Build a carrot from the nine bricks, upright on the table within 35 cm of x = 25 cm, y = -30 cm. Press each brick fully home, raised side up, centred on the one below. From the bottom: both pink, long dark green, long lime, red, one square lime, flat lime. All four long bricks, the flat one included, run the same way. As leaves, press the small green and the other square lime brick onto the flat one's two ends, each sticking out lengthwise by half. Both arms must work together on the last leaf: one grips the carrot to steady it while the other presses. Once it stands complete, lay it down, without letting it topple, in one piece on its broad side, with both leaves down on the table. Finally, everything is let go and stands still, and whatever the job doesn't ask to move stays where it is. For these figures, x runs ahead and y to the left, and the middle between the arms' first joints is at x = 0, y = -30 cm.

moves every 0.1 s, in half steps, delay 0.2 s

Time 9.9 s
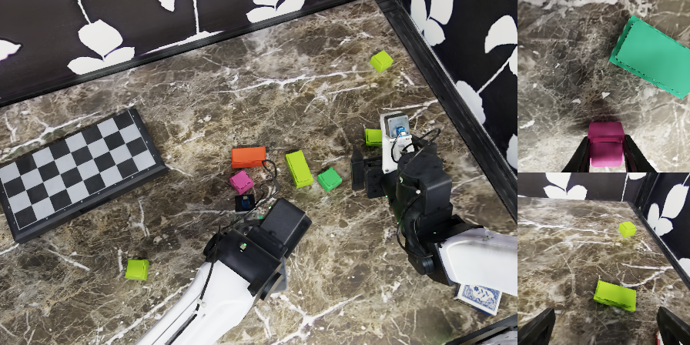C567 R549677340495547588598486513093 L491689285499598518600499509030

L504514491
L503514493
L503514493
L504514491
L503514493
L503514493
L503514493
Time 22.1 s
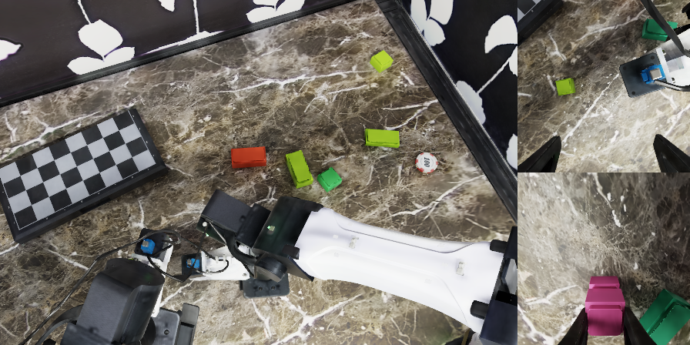C567 R492684284485599501493498600030 L460658269511590542597500476086

R499504502
R499504502
R500504500500500500490
R500504500
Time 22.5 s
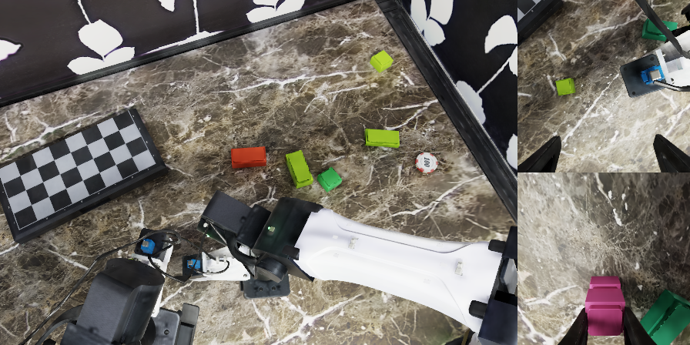C567 R492685284485599501493498600030 L460658269511590542597500476086

hold
hold
hold
hold
hold
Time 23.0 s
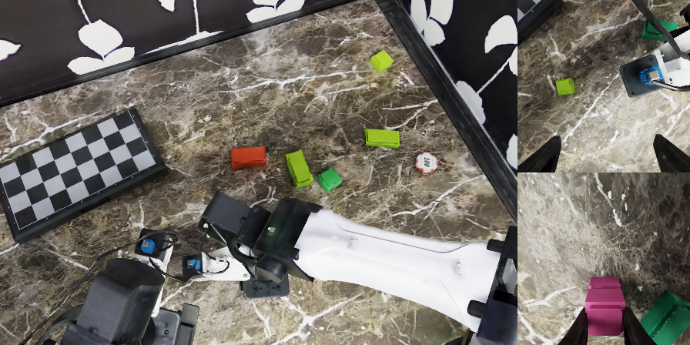C567 R492685285485599501493498600030 L460658269511590542597500476086

R503506499
R504512500499500497490
R507520498498500495490
R510526497498500493490
R512528496496500492490
R515528495496500492490
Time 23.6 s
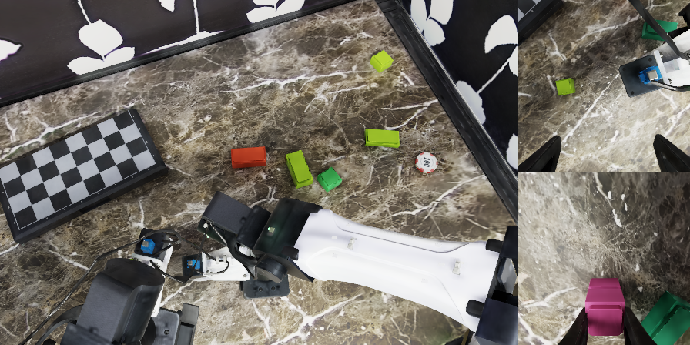C567 R492686285485599501493498600031 L460658269511590542597500476086

R515526495496500492490
R515526495496500492490
R515526495496500492490
R515526495496500492490
R515526495496500492490
R515526495496500492490
R515526495496500492490
R515526495496500492490
R515526495496500492490
R515526495496500492490
R515526495496500492490
R515526495496500492490
R515526495496500492490
R515526495496500492490
R515526495496500492490
R508512496498500495490
R503496499498500499490
R503496499498500499530
R500496500500500500530
R500496500500500500526
hold
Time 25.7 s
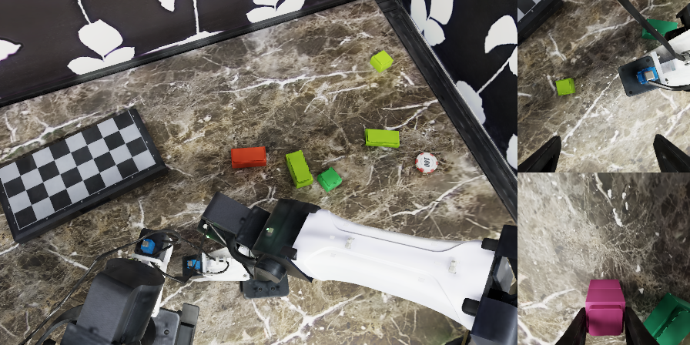C567 R492686285485599501493498600058 L460658269511590542597500476086

R499488502501500503500
R497480501
R495466502504500508500
R492452505506500513500
R490434505508500518500
R490422505511500521500
R499424504507502515500
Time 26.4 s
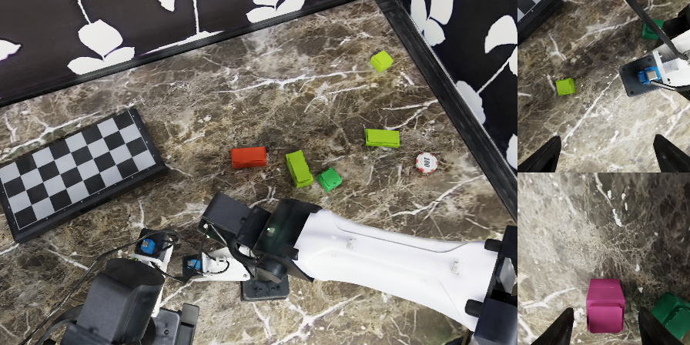C567 R492684285483599502493496600059 L460658269511590542597500476086

R507434503504502508500
R531444514500520500490
R546442526498536499490
R566438542499560502494
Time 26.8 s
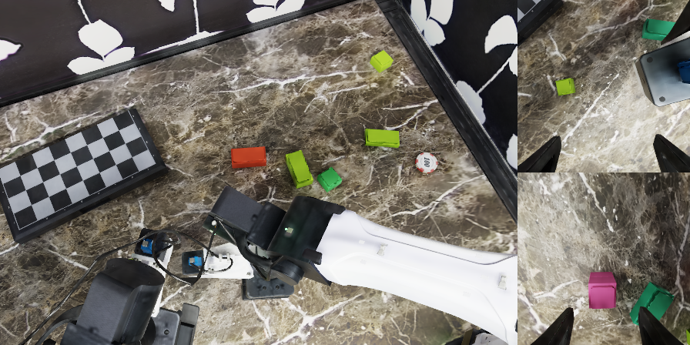C567 R493677285480598504494494600056 L460658269511590542597500476086

R579436551499576502500 L500498500
R586442549499586504500 L513504511
R592454545496590500500 L524508522499502502500
R594464540496592500500 L548518542495504502500
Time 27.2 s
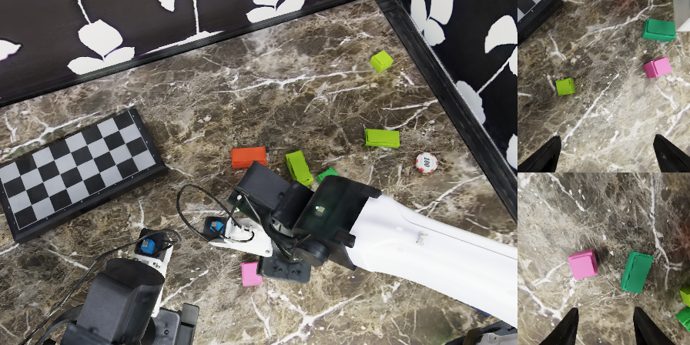C567 R503669292481598510526495596050 L460658269511590542597500476086

R592466539495594502500 L569516560494506500500
R594466540498594506500 L592518579491510501500
R595462542500594506500 L601524585489510502500
R590462540502586507500 L602528581486512503500
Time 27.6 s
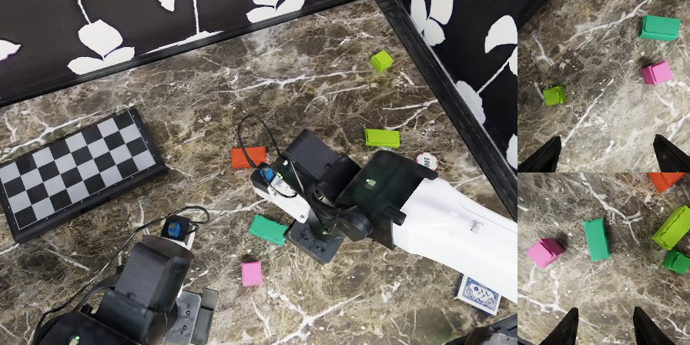C567 R517665299486598514567499574050 L469664277510593535596500473086

R582464537504578508500 L596532570482512504500
R564468528504560508500 L585530559482510504500
R551472523504546506500 L579528551482510504500
R532478512505528504500 L570528541483510504500
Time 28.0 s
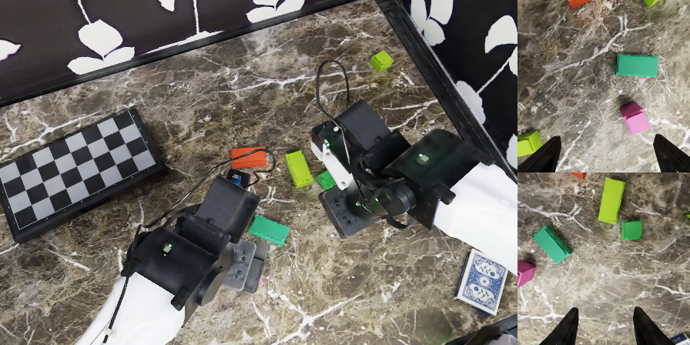C567 R529662306490598519591501541050 L485670294510595530594500467086

R517480506506516502500 L564530535486510503500
R509480504506508502500 L552532528489508502500
R507480503506506502500 L545534523493508502500
R507480503506504502500 L528536506493506502500
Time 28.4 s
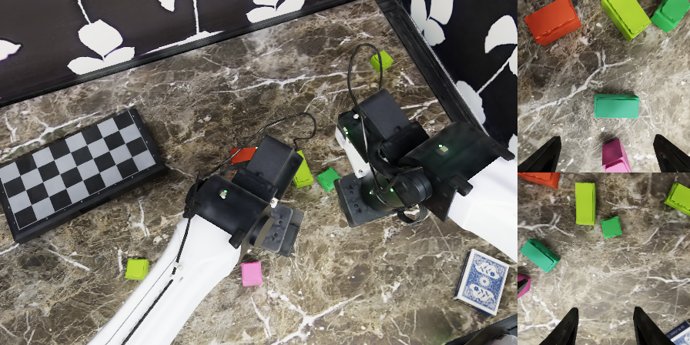C567 R532661307491598519595502532050 L496675304512596526593498464086

R507480503507504503500 L515536493494506504500
R505482504506504502500 L509524488495506502500
R503486503 L509516488497504503500
R501494503 L508514490497504503500
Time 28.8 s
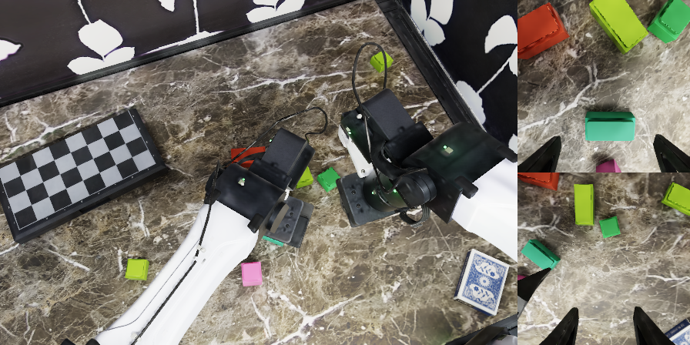C567 R533660307490597521595503530050 L499679307511596524593498464086

R500496504 L508514490497504503500
R498496506 L508514490497504503500
R498496506 L506514489497504503500
R497498503 L505512491
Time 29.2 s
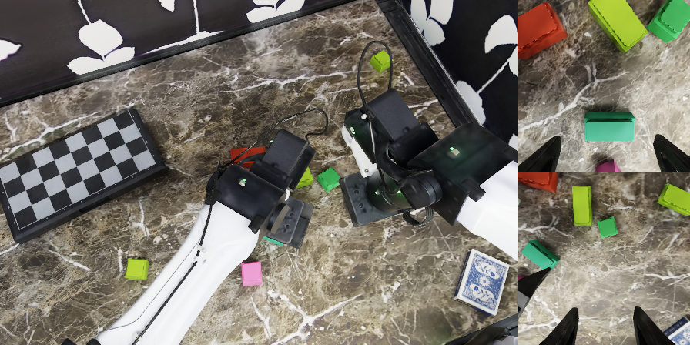C567 R534659307491597521596502529050 L499679306511596524593498463086

L503508493
L500506496
L497502497
hold
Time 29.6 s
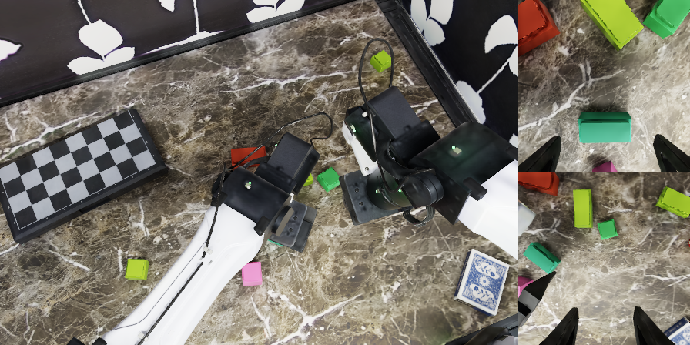C567 R533659308491597522596503529050 L500680306511597523592498462086

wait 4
L499516497496500500500
L500532496493500502500
L498546493492500505500
L496552492489498507500
L498546493492498505500
L498534495494498504500
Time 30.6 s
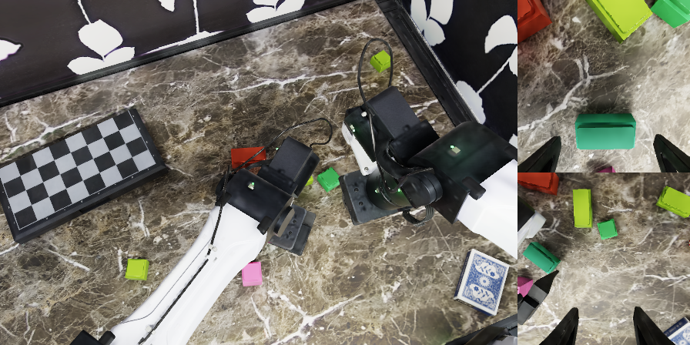C567 R533659308491597521596503529050 L500687304509598519592499462086

L501514498
hold
hold
hold
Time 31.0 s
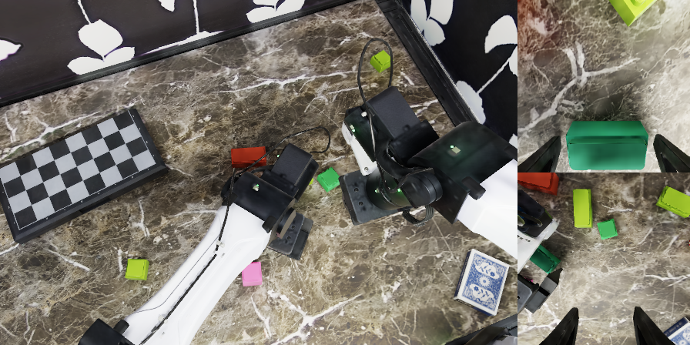C567 R533659308491597521596502529050 L499691303507598516592500462086

L504500501501498498491
L504500501501500498491
L502500501501498498460
L503500503501498498460
L500498500500498500460
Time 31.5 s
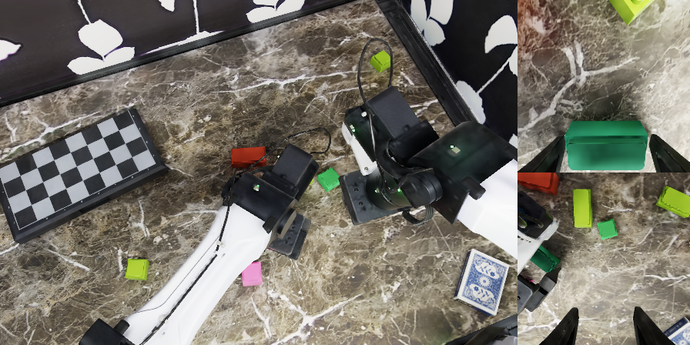C567 R533659308491597521596502529050 L499691303506599516592500462062

L498500499498498499460
L494484493497498503460
L490466488494498504490
L490428488497488503490
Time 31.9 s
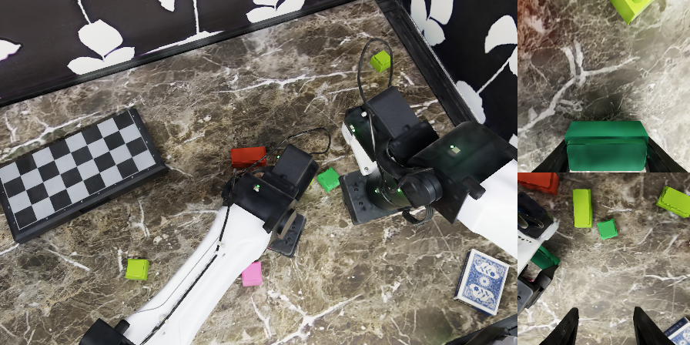C567 R533659308491597521596502529050 L499691303506599516592500462063

L495394492503478499490
L499390474508460495490
L497392456512446492490
L490412430512440492490
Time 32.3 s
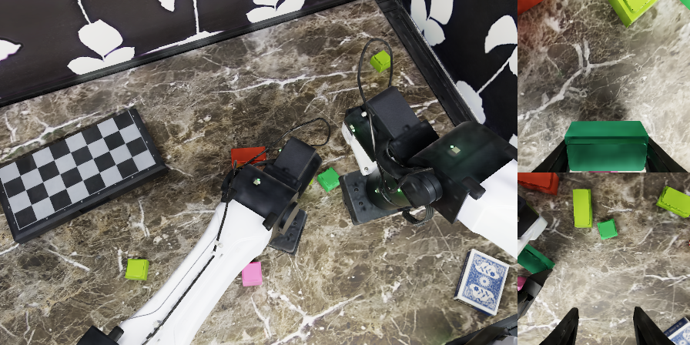C567 R533659308491597521596502529050 L499683302506599515595499470063

L488428425515436489490
L480454435512444490490
L478474451512454490490
L471486485511468493490
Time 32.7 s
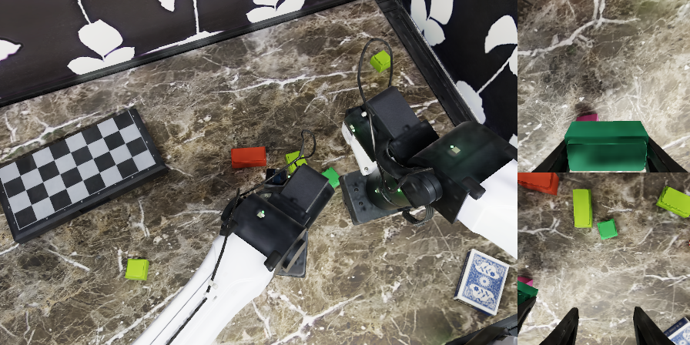C567 R533659308491597521596502529050 L498676286502599516600499495063

L466494504510480497490
L478484519512488496490
L487474518512494496490
L489468519511494498490
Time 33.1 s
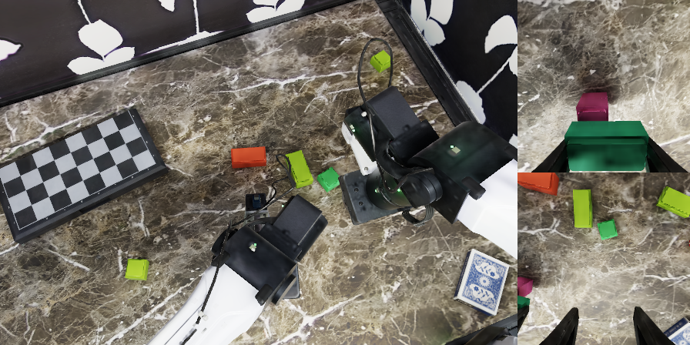C567 R533659308491597521596503529050 L495680281500599515600499506063

L489468517510494497490
L488468515509496499490
L488468515509496499490
L489468513509496499490
